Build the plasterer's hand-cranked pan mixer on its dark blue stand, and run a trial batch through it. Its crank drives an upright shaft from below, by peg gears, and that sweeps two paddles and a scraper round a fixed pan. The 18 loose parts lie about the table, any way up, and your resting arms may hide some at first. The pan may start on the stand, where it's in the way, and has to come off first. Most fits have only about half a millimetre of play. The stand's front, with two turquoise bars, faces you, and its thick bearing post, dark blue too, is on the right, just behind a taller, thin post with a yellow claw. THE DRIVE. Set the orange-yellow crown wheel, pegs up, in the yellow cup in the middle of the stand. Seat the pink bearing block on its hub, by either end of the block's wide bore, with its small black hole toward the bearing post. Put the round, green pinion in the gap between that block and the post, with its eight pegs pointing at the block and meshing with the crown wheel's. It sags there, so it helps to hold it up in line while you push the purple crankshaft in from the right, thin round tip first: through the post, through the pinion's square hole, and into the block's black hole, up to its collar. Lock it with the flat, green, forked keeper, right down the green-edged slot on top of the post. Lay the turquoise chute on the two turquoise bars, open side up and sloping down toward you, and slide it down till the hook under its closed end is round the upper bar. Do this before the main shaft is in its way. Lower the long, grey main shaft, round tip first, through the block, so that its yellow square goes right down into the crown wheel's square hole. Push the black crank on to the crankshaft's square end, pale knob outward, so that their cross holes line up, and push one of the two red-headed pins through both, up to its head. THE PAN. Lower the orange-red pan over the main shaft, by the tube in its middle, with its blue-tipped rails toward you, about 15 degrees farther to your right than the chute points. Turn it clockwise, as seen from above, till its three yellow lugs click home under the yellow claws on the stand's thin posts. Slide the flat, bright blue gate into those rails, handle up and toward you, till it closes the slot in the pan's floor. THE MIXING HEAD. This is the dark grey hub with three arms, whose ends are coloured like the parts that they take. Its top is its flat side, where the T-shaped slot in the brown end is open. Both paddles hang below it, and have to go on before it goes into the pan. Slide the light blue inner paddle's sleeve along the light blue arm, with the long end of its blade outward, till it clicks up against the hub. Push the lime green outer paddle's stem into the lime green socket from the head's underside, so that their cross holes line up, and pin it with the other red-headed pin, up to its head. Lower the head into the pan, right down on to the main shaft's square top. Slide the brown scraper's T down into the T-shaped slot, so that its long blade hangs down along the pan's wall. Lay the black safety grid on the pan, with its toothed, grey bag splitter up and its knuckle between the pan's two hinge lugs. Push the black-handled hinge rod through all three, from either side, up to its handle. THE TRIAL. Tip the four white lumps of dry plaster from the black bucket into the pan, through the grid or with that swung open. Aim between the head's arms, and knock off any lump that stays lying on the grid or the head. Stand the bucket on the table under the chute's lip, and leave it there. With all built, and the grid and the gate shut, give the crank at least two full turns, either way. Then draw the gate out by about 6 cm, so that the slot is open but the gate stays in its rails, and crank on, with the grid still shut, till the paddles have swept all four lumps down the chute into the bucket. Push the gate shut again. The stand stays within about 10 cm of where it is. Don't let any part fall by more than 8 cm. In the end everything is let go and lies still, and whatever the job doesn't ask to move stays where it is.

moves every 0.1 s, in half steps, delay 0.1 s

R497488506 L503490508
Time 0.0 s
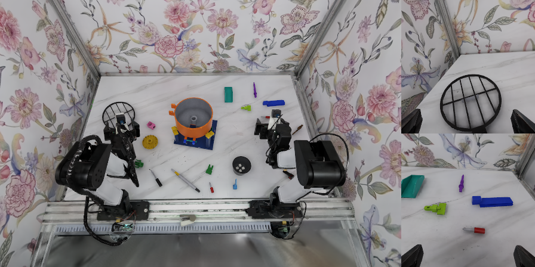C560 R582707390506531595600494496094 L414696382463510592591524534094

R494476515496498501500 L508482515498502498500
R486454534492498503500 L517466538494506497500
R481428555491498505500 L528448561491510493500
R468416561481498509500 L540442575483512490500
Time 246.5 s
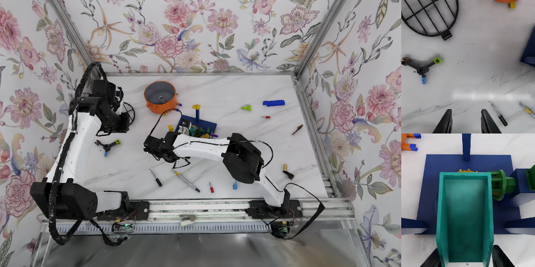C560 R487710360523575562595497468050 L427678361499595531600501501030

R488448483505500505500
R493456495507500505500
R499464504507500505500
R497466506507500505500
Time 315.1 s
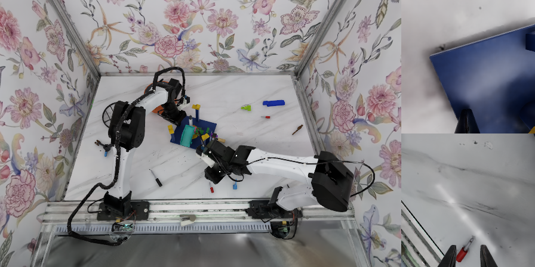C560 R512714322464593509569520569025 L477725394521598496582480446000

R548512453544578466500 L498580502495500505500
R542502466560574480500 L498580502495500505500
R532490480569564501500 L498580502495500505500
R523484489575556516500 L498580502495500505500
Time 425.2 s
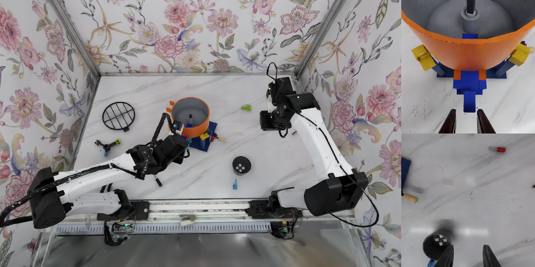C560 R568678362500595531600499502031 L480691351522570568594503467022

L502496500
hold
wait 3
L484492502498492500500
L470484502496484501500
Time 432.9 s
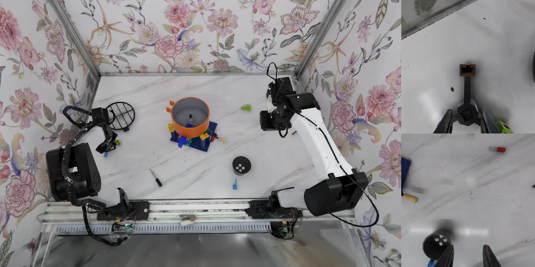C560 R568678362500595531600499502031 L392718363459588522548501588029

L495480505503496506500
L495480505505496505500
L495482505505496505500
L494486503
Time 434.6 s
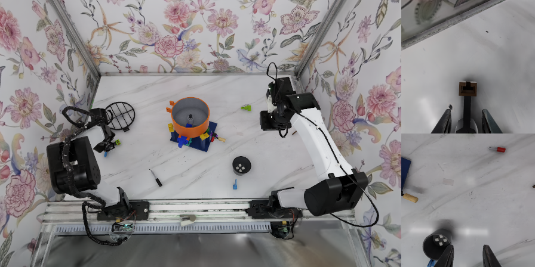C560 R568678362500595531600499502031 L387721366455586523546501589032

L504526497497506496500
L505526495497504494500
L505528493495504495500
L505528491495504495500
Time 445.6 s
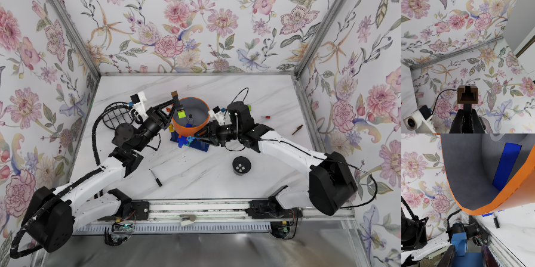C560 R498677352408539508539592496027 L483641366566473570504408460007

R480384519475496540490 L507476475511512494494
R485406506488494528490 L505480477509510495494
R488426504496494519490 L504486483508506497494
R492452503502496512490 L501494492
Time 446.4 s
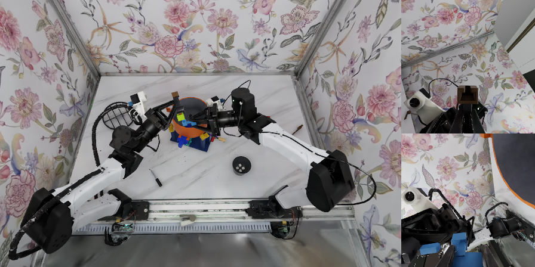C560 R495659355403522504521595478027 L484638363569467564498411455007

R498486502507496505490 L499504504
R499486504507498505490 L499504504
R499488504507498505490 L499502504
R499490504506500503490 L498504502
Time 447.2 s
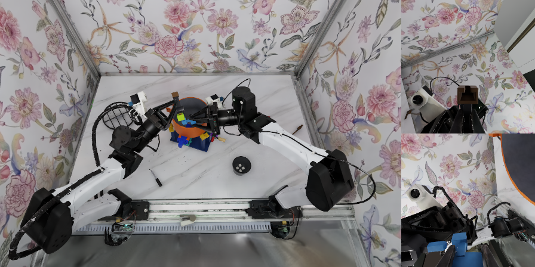C560 R494657356402520503519596481027 L484638363569467564499411455007

hold
hold
hold
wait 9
R502502500
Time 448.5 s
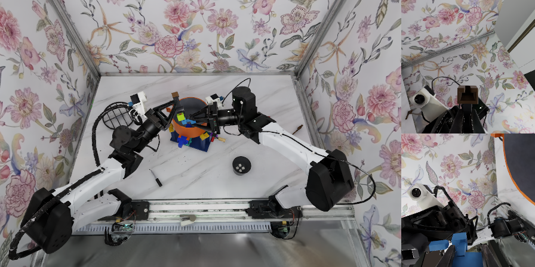C560 R494657356402519503519597482027 L484638363569467564499411455007

R502502500500502498490
R504500499
R504500499499504496490
R506498497
R506496497
R505492495
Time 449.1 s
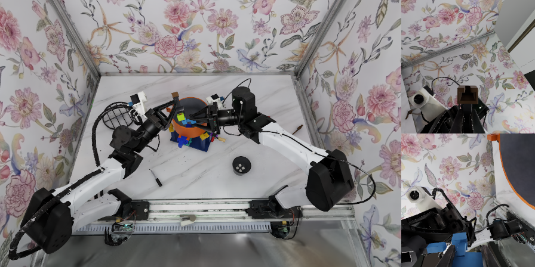C560 R494658356402521504520596481027 L484638363569467564499410455007

R503490496
R503488496
R503488496
R503488496
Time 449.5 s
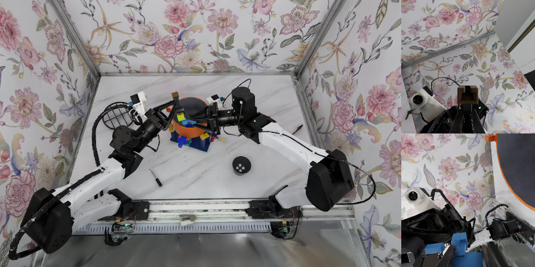C560 R495658356402522505520596481027 L484638363569467564499410455007

R503488496
R503486496
R502490498
hold
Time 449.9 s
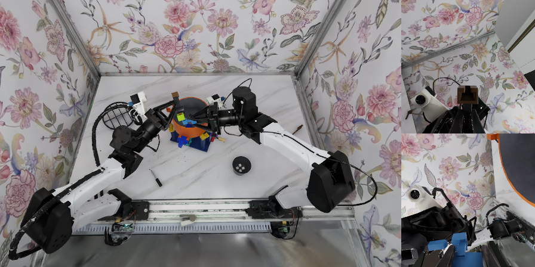C560 R495657356402521505520596481027 L484638363569467564499410455007

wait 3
R500500502
R503498506
R500494502
R498492500
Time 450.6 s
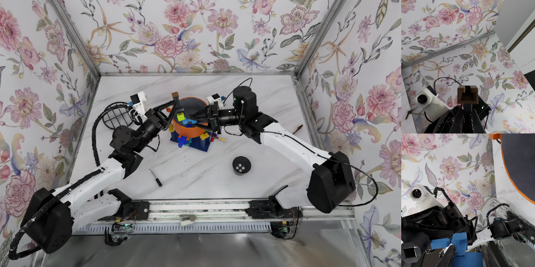C560 R495656356402521505520596482027 L484638363569467564499410455007

R498494498
R498494498
R498494498
R496492499
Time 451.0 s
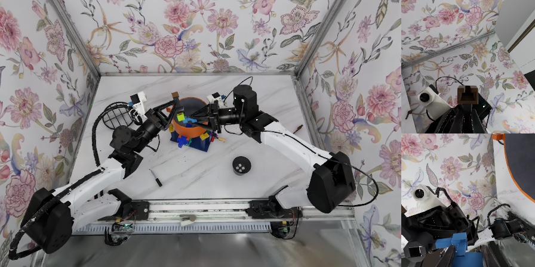C560 R495655356402521505520596482027 L484638363569467564499410455007

R498492498
R498492500
R498492502
R496494501
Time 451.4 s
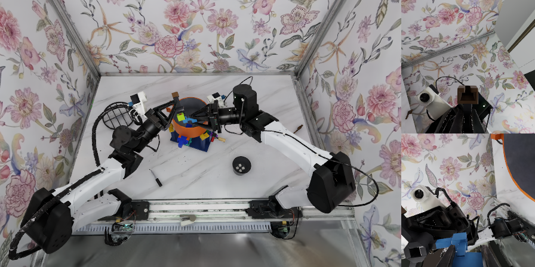C560 R495655356403522505521596480027 L484638363569467564499410455007

R496494501
R496494501
R498494502
R498494502
R498494502
R498494502
R498494502
R498494502
R498496502
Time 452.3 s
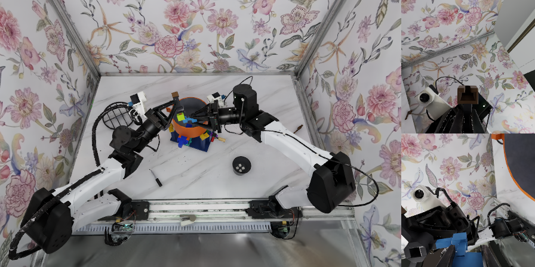C560 R495655356403522505521596481027 L484638363569467564499411455007

R498496502
R498496502
R498496502
R500496502
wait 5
R498500498
hold
R498502498500500500490
R498504500
R498506498
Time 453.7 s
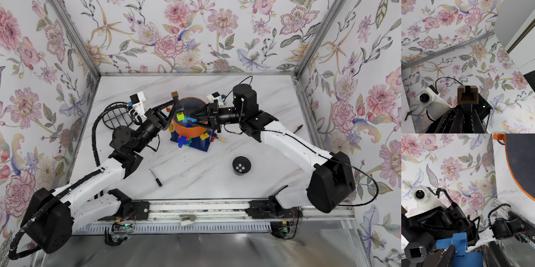C560 R495655356403522505520596481027 L484638363569467565499411455007

R498506498
R498508498
R500510498
R500510498495502495490
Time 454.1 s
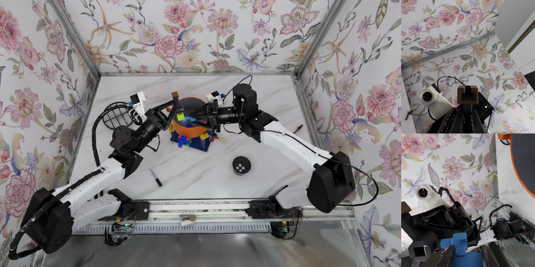C560 R494654356402520505519597483027 L484638363569467565499410456007

R500510498495502495490
R499510496495500495490
R499510496495500495490
R499512496495500495490
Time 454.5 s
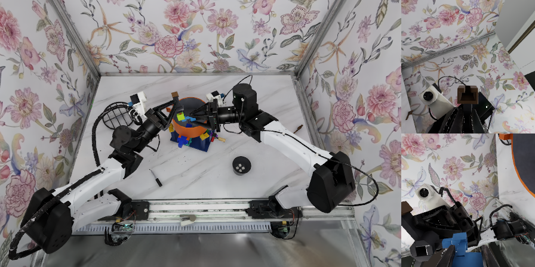C560 R494653356402520505519597483027 L484638363569467565499410456007

R499512496496500497490
R499512496496500497490
R499512496496500497490
R499512496
R499512496
R499512496
R501510496
R499510496
R501510496
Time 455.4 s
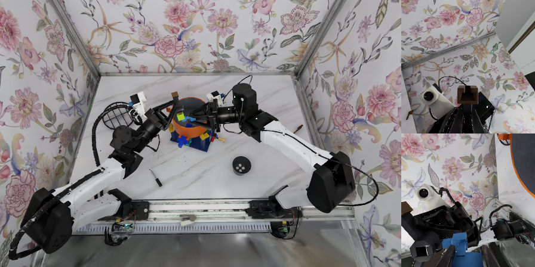C560 R494653356402521506520596482027 L484639363569468565500410456007

R499508496 L500496498
R499508496 L500496498
R499508496 L500496498
R499508496 L500494498
R502506498 L500494498
R502506498 L500494498
R500506498 L500494498
R500506498 L500494498
R500506498 L500494498
R500506498 L500494498
R500506498 L500494498
R500506498 L500494498
R500506498 L500494498
R500500498 L500494498
R500494500 L500494498
R498488500 L500494498
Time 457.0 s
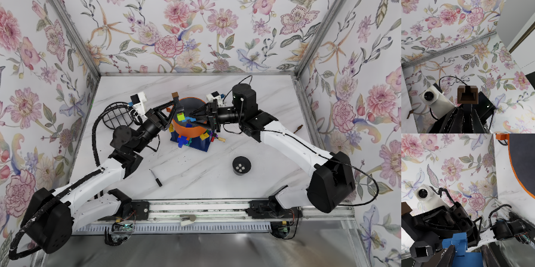C560 R494654356403522506520596481027 L484639363569468565500410456007

R496484501 L498494500
R496478503 L498494500
R496472503 L498494500
R494468503 L498496500
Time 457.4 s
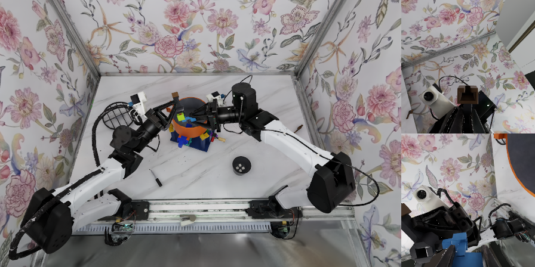C560 R494653356403523506522595479027 L484639363569468565499410456007

R495466505
R493464505504500503490
R493460505507500505490 L500504502
R491458507507500505490 L501506504
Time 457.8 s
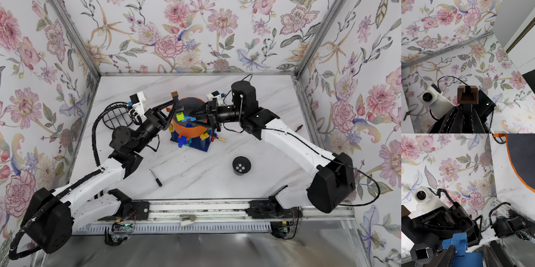C560 R494652356403525506523595477027 L484637363569466564498411455007

R491454507509498507490 L501508504
R491456507509498509490 L503508504
R491458507509498509490 L503512506495500505494
R493460507510498511490 L503512506495500505494
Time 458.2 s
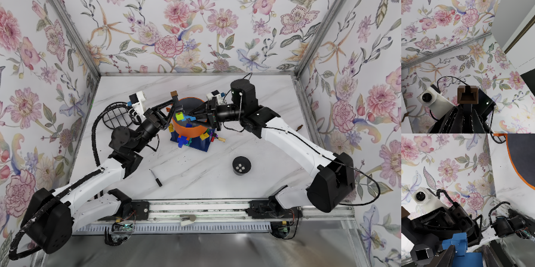C560 R494651355404527505525594476027 L483637362568465564497411454007

R493460507511498511490 L503512506495500505494
R493460507511498511490 L503512506495500505494
R493460507511498511490 L503512506495500505494
R493460507511498511490 L504512503
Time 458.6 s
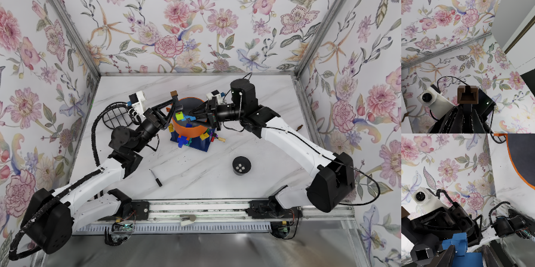C560 R494651356404527505525594476027 L483636363568465564497411454007

R495464507509498509490 L504516503497500504494
R495468505509500509490 L506520503495500505494
R497470504509500509490 L508522503495502505494
R497472504509500509490 L508522501495502505494
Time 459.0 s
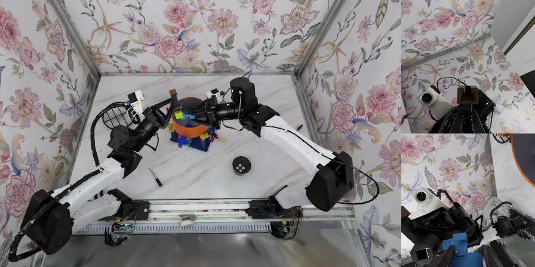C560 R493650356404526505524594477027 L482635363567464565497411454007

R496472503509500509490 L508522501495502505494
R498480502504500503490 L508522503495502505494
R498490500498500498490 L508524503495502505494
R498492500 L510524503495502505494
R498486500495500493490 L510528503493502507494
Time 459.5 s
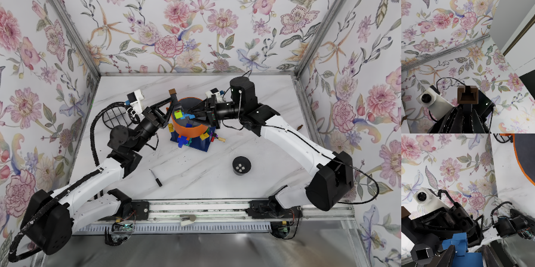C560 R493649356404526505524594477027 L482634363567463565497412453007

R498480498490502489490 L512528502493504507494
R498480498503500492490 L512530502493504507494
R500488500516500496490 L516536502491504509494
R502498502513500508490 L519544504489506510494
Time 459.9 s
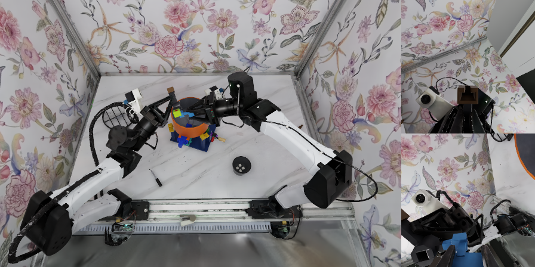C560 R493647356405530504528593475027 L481632362566461564496413451007

R504502503513502519490 L519546506489504511494
R504502503500502518490 L519546506489506511494
R504500501487504512490 L519544504489506510494
R504494497492502501490 L518540502491506509494
